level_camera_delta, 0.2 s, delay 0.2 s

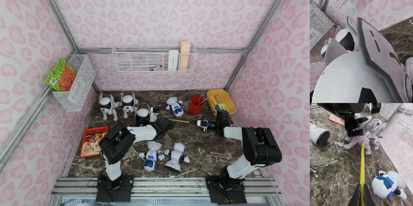R 226 758 431, -94 19 27, 15 -49 86, 6. L -87 743 467, -58 20 79, 69 64 35, 97. Camera 884, -1 79 62, 100 1 0

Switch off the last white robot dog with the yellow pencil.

R500500500500500500494 L500497503500500501455
